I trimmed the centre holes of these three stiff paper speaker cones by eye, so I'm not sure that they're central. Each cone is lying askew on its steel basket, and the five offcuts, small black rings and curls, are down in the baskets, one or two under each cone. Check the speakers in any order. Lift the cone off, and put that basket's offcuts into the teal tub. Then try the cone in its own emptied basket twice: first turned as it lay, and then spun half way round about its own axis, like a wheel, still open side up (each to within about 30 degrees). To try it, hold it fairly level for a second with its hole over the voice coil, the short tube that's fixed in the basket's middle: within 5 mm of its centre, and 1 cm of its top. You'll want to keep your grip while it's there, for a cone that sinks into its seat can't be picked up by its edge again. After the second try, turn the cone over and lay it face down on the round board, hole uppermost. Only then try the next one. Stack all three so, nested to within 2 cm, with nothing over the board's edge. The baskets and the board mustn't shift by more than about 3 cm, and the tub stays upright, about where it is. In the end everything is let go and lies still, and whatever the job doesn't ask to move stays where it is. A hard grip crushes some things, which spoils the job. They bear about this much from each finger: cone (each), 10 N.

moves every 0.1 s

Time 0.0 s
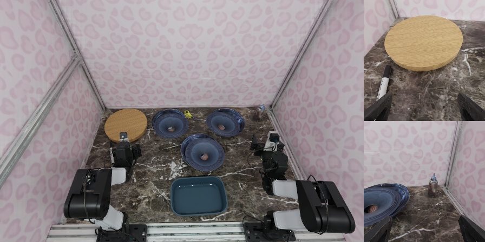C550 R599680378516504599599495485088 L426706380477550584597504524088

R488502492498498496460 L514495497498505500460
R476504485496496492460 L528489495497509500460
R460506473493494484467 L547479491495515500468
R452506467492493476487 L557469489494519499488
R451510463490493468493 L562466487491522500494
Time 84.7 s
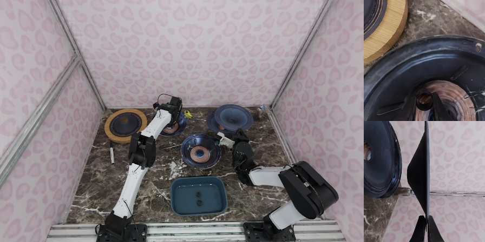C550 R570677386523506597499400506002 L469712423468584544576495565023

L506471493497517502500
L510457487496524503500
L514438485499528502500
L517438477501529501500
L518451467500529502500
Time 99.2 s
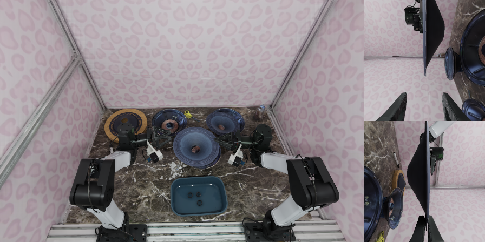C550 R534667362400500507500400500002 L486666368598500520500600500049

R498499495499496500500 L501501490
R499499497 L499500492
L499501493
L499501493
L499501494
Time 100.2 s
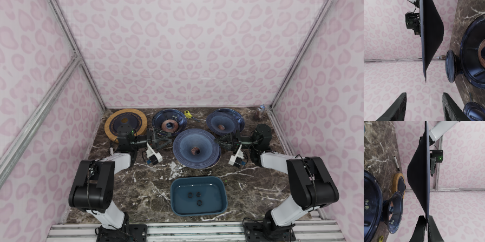C550 R534666360400500504500400500002 L486666366598499518500600501049

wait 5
L505501495499503500500
L509502490499507500500
L508502491499507500500
L511502489498508500500
L511502490498508500500
L510502492498506500500
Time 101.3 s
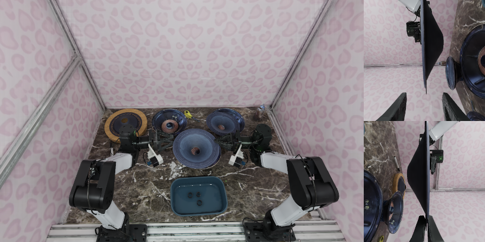C550 R534666360400500504500400501002 L489666362599499510500600501049

L510502496498504500500
L510502499498503500500
L510502501
L510502503
L510502505
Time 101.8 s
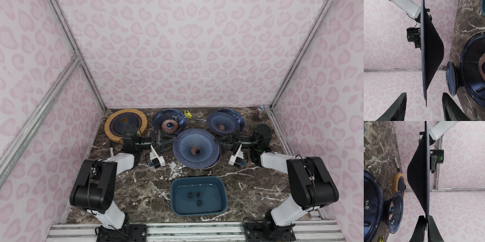C550 R534666360400500504500400501002 L492666360600499506501600501049

L510501506
L508501507
L505501508
L503501509
L503501508
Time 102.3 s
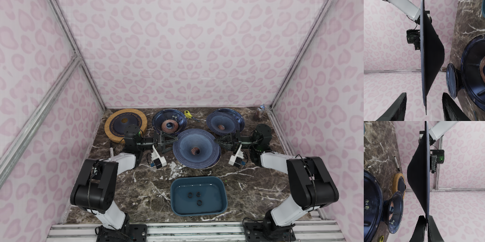C550 R534666360400500504500400501002 L494666360600499505501600501049

L503501508
L502501506
L501501504
L500501502
hold
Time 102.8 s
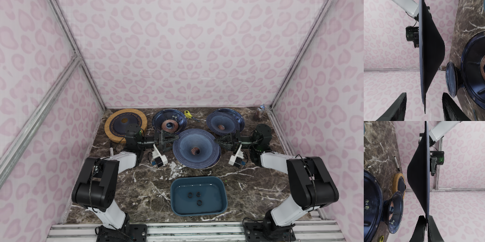C550 R534666360400500504500400501002 L494666362600500507500600500049

hold
hold
hold
L500499500500500500460
L500499500500500500460
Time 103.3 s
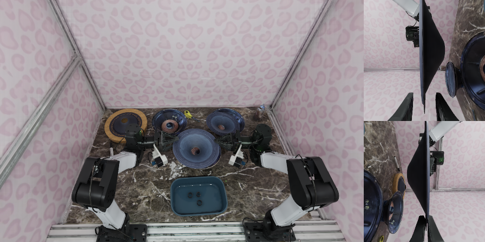C550 R534666360400500504500400501002 L494666362600500507500600499020

L500499500501500500474
hold
hold
hold
hold
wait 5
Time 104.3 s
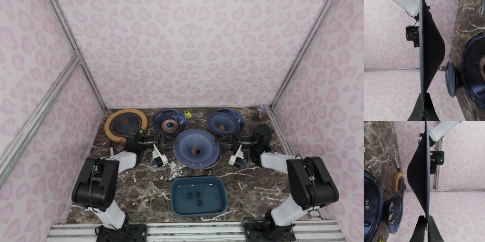C550 R534666360400500504500400501002 L494666362600500507500600499002

R500500500500500500524
R500500500500500500524
R500500500500500500514
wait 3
R509500510500507500500
R518499521500513500500
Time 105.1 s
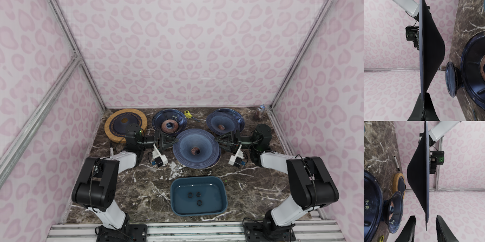C550 R534666361400500506500400501025 L494666362600500507500600500002

R525499528500518500500
R529499531500521500500
R524499527493520501512
R520499522487518502512
R519499520476520504507
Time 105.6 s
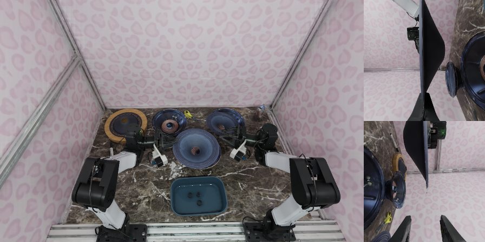C550 R543667372404502527501400508036 L494666362600500507500600500002

R521498520469522505500
R523497519465524507500 L492503511500489500500
R524499520462525508500 L485506523499479501500
R524501521460526509500 L479509532499470501500
R523500521460527509500 L475509536499466501500
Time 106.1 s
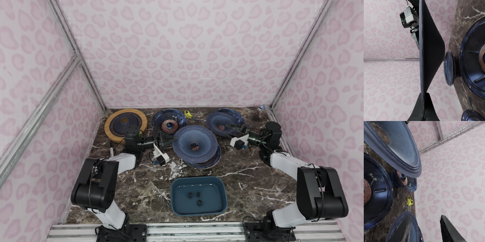C550 R549667379414512550515413546037 L492668367597501523500600498002

R522500519460527510500 L474509537500464502500
R521501516460527510500 L474508538500464502500
R521502515460528510500 L473507538501463502500
R522503515461529510500 L471508538501463502500
R521503513462529509500 L470510538501463502500
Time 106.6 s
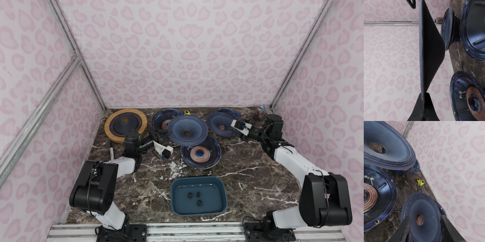C550 R557668387431532566543445571037 L484673381579505562498600495002

R521503512463530509500 L470510539501463501500
R522504511463531508500 L468515541501464501500
R523507512463533507500 L466523543500465501500
R524513512463534506500 L464526544500466501500
R526516511463535505500 L463520545503468500500
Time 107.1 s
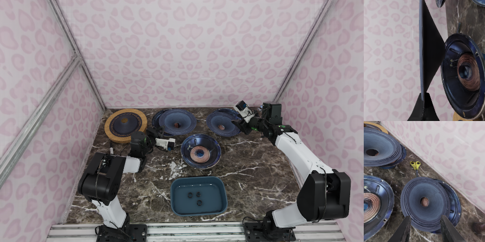C550 R563666394453555569572479566037 L474683396548511587496599490002

R527516510465537504500 L469514539505473500500
R529514511467538502500 L473513531506478499500
R530513511469540500500 L482514519506485499500
R532512512471541499500 L489516511506491498500
R531512509475537497500 L494512506506495498500
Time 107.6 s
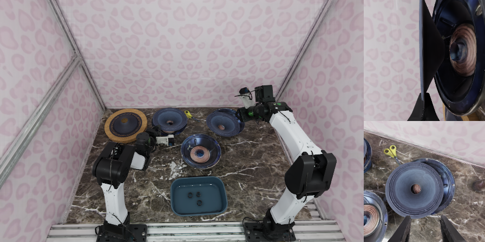C550 R572667404481578560595499531037 L467695405528513595495599488002

R530512505479532496500 L497508503506497497500
R522511496485522497500 L499502502507498497500
R514508492491513498500 L500501501507499497500
R508505491495507499500 L500501501506499497500
R505501496498504499500 L499501501505500497500
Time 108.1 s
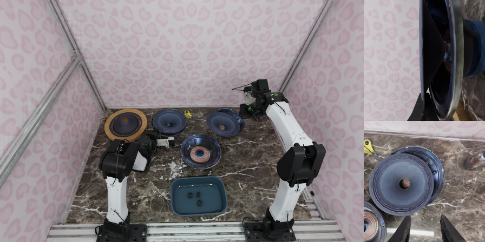C550 R577670404495587549599500510037 L466700405526510596496599490002

R503499499 L499500501504500498500
R503498500 L499501501504500498500
R502498501 L499500500503500498500
R501497502 L499499500503500498500
R500497501 L499498500502500498500
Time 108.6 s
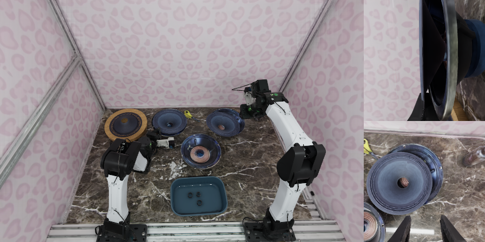C550 R578671403496587549600499509037 L467701406526509596496600492002

R500497501 L499498500502500498500
L499498500502500498500
L499498500502500498500
hold
hold
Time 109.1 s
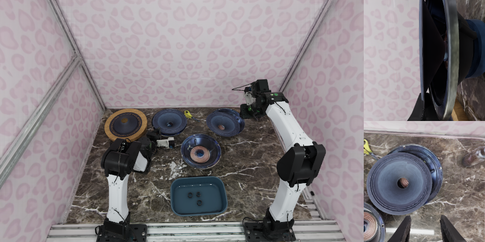C550 R578670403496587549600499508037 L467700406526508596497600493002

hold
hold
hold
hold
L500502500
L500502500
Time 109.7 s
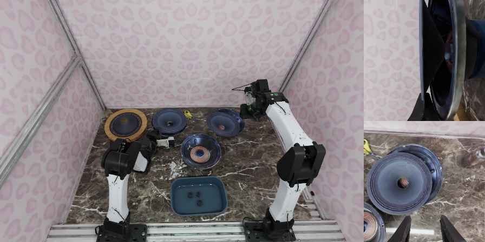C550 R578670403496587549600499508037 L467700406526506596498600494002

L500502500
hold
hold
hold
hold
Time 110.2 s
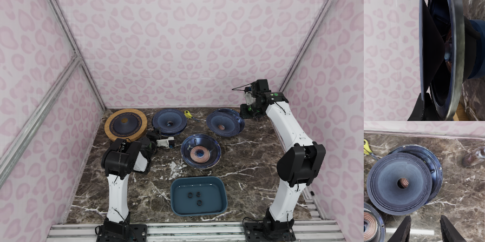C550 R578670404496587549600499508037 L467700406526506596498600494002

hold
hold
hold
hold
hold
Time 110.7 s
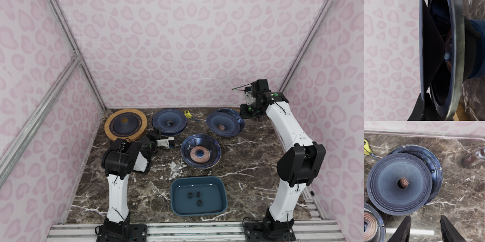C550 R578670404496587549600499508037 L467700406526506596498600494002

L498501501499499501500
L496500503497499502500
L497500503497499502500
L498497503
L498495502
L498495502
L498495502
